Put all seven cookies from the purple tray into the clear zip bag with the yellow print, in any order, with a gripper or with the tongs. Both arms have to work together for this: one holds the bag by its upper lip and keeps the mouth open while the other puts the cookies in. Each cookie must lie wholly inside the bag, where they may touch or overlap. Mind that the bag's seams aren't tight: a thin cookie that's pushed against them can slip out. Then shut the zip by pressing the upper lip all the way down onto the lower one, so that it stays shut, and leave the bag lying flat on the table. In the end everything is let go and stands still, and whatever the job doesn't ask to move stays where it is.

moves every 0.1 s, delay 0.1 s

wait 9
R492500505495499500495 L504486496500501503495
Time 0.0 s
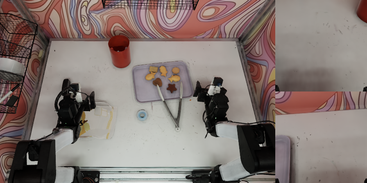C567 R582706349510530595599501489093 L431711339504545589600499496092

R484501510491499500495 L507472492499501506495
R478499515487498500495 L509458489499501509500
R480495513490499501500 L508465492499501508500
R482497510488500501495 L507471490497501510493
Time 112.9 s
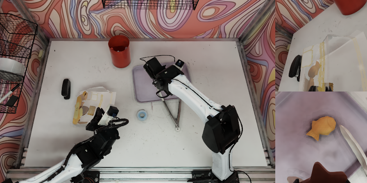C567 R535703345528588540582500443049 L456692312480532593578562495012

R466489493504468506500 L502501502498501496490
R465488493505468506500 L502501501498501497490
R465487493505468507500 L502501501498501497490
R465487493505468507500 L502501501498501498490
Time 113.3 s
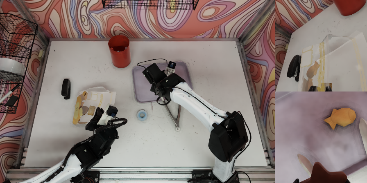C567 R529703342517588545593501464049 L456692312481532593579561495012

R465487492505467507500 L502501502
R465487492505467507500 L501501502
R465487491506466507500 L501501502
R464486491506466507500 L501500502
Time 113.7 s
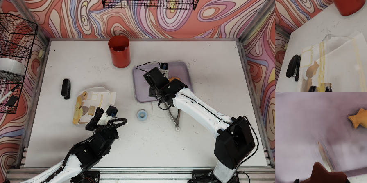C567 R522702339500587549600504494049 L456692312482533593580560495012

R464486490506466507500
R464485490506466507500
R464485489506466508500
R465485488506466508500
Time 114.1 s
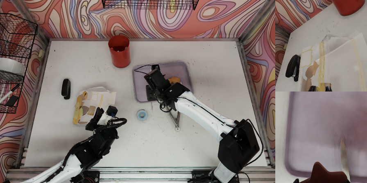C567 R515701337484586548597506522049 L456693312482533593580560494012

R464484487506466508500
R464483486506465508500
R465483485506465508500
R465483484506465508500
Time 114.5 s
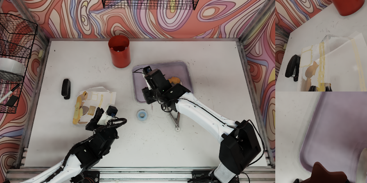C567 R509701335470585543588507547049 L456693312482533593580559494012

R465483485507465509500
R464482485507465509500
R463482485507465509500
R462482486506465509500
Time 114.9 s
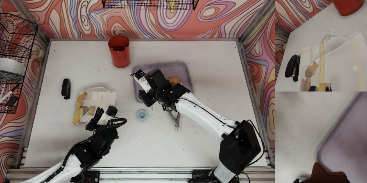C567 R503699331457584534571508570049 L456693312482533593580559494013

R460484485505465509500
R461490482504465507500
R462494478503464506500
R463495476502464506500
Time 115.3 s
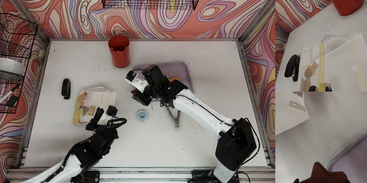C567 R494696329445580524548507587049 L456693312482534593581559494013

R458497476502464507500
R453500476502465507500
R450509479501473506500
R451516482500480505500
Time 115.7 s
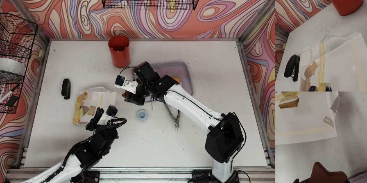C567 R483696327439579510522505597049 L456693312483534593581559494013

R456519486499487505500
R466513491499491505500
R469508495499493506500
R470502498500495507500
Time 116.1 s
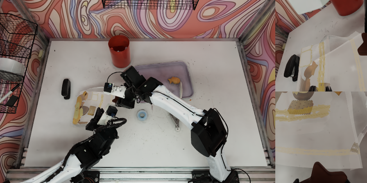C567 R473703324440580503512505599049 L456693312483534593581559494013

R470501498500495507500 L500499501
R473503495499495506500 L499499501
R476504495499496506500 L499498501
R479503495499497506500 L499498501
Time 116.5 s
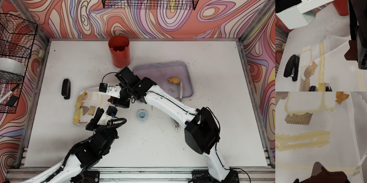C567 R468705325439579502510505599049 L456693312483534593581558494013

R480502496499497506500 L499499501
R478501497500497506500 L500498502
R480500497500496506500 L500497502
R480500497500496506500 L502497502
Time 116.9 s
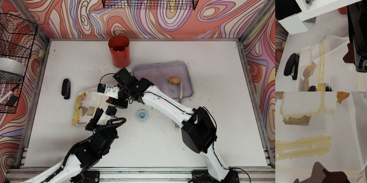C567 R466707325439579502510506599049 L455694312482535592581558494013

R480499497500496506500 L503495502
R481498497501497506500 L504495502
R483498496501497506500 L504495502
R484497497501496506514 L505494502
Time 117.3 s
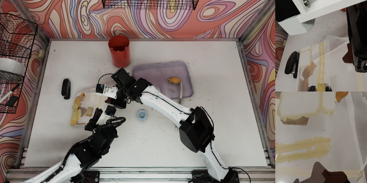C567 R464708325439580501510506599049 L454694312480535591581559494013

R484496497501496506513 L505494502
R484496497501496507508 L505494502
R484495500502497507500 L505493502
R484495500502497507500 L505493502
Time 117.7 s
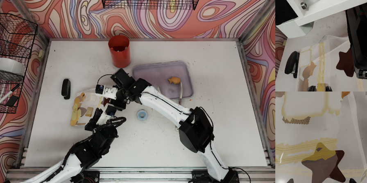C567 R464708324440580500510507599061 L454694312480536591580559494013

R485495501502497507500 L505493502
R487495501502497507500 L505492503502501498490
R489494501502498506500 L506492503502502497490
R490493501502498505500 L507493503502502496490
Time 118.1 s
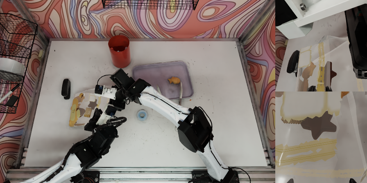C567 R463709324438579500509508599061 L454694312479536591579561494013

R492494501502498504500 L508493503502502496490
R492495500502498504500 L508494502502503496490
R492495500502498504500 L508494503502503496490
R492495500502498504500 L508494502502503496490
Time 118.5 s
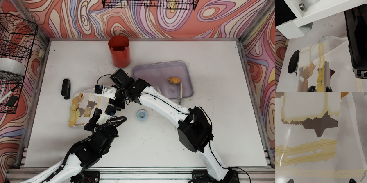C567 R462708324438578500509508599061 L453694312478536591578562494013

R492495500502498504500 L508494502502503496490
R509485499502499504500 L508494502502502496490
R524475498502498504500 L508494502502502496490
R537469497502498504500 L508494502502502496490
R545461497502498503500 L505493502503501496490
R546459495502498504500 L497495502503498499490
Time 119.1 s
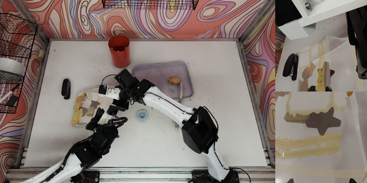C567 R468707323437578500509507599061 L457693313485537592581558490013

R549467497501501502500 L489501499501495502490
R553478498499504499500 L484505498500494505490
R554485501498506498500 L484506497499494506490
R554492505498510496500 L485507497499494505490
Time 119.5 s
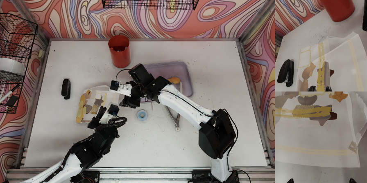C567 R480699325435576503511506599061 L460691313488535593583555490013

R553495508498513496500 L488507497498496505490
R548496508498514495500 L490508497498497504490
R548497511498516495500 L493507498498498503490
R550498513498519494500 L496506498
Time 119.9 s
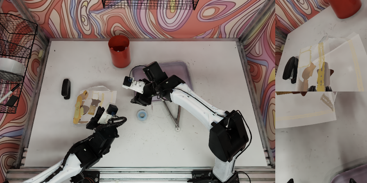C567 R493700329437578509522507597061 L457692313484534593582558493013

R549498511498518494500 L499503499
R551498512497519493505
R551498513497520493505
R548499510497519494500
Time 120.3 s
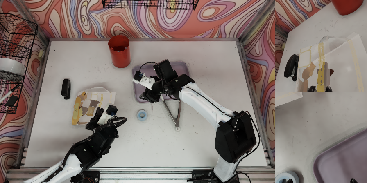C567 R504701335443580518538507592064 L456693313483535592581559493013

R551501509497520493500
R552501509497520493500
R548499508497519494500
R551499509497519494500
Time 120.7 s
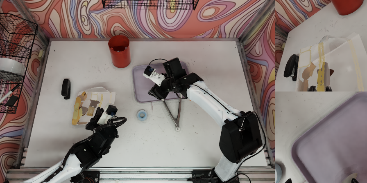C567 R516703341450583526554506584065 L456693313483535592581558493013

R552500509497520493500
R549500507497519493500
R550500507497519493500
R550501505497519493500
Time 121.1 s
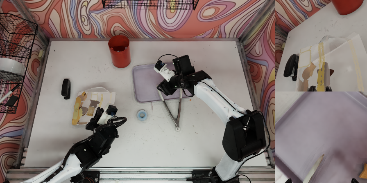C567 R528705347458585533567505574065 L456693313483535592581558493013

R549501504496518494500
R538500499497514495500
R533500497496512495505
R530501496496511495505
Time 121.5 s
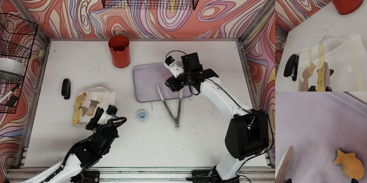C567 R538705352466586538578503563066 L456693313482535592581558493013

R530501496496511495500
R528501495496510495500
R528502495496509495500
R525502494496508496500
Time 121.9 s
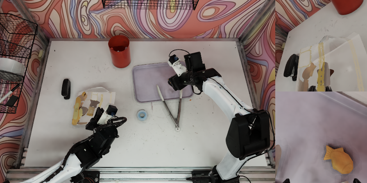C567 R543706353470587540582502558070 L456693313482535592581558493013

R523502494496508496500
R523502494496508496500
R522502494496507496500
R521502494496507496500
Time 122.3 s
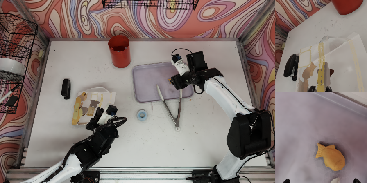C567 R546706354473587541584501554070 L456693313482535592581558493013

R518502493496506497500
R515502492496505497500
R514502491496504497500
R514502491496503497500
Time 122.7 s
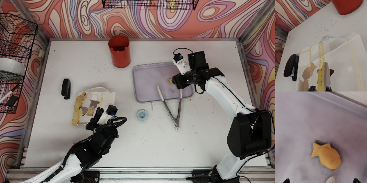C567 R547706355474587542586501552070 L456693313482535592581558493013

R514502491496503497500
R512502492496503497500
R508501492497502498500
R503499494
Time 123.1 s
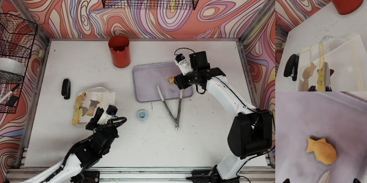C567 R550707354477589540587500550070 L456693313482535592581558493013

R501498496
R500497498
R500496499
R500496499
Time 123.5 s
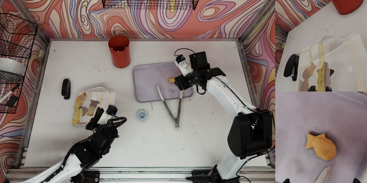C567 R551707353478590538587500549070 L456693313483535592581558493013

R500497499
hold
hold
hold
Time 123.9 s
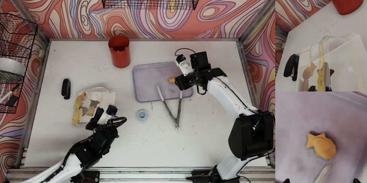C567 R551706353478589539587500549070 L456693313483535592581558493013

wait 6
R493510511 L500498500
R487519521 L500497500500500499490
R487521521 L500497500
R488525521 L501495500501501498490
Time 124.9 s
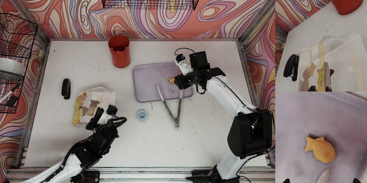C567 R550708355478589540587500549070 L456693313483535592581558493013

R488524516 L501494499501500497490
R489524515 L500492499501500496490
R490526512 L500492499501500496490
R492528509 L500492499500500496490
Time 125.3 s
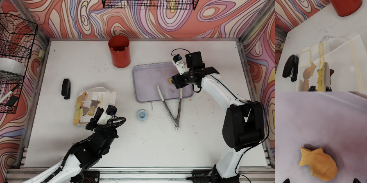C567 R549715359478589539588501548070 L456692312484535592582556493013

R493532506 L500492499500500497490
R494534502 L500493500
R494534500 L501493500
R495526500 L501493501
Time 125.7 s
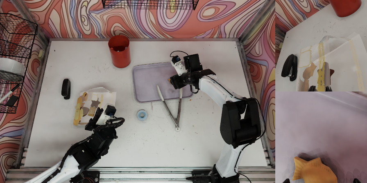C567 R548721361477588541588500548070 L456692312485536592583555492013

R495518500 L501492501
R495514500498499499495 L501492501
R495513499498499499495 L501492501
R495514498497499498495 L501494501
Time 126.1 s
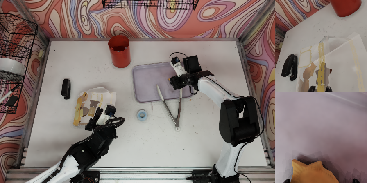C567 R548723361477588541588500548068 L456692312485536592583555492013

R496514498497499498495 L500497501
R496512498498499499495
R498509498498500499495
R499509498498500499495
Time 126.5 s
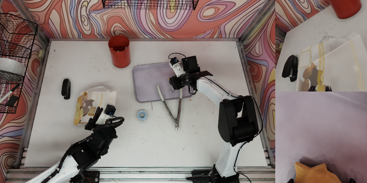C567 R547724361477588541587500549060 L456690312485535592584554493012

R500509497497500499495
R501509496497500499495
R501509496497500499495
R502509495497500499495
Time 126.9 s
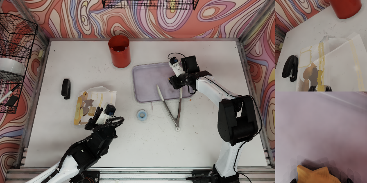C567 R546724362477588542587500549055 L456690312485535592584554493013

R502509495497500499495
R502509494497500499495
R502509494497500498507
R502509494497500498500
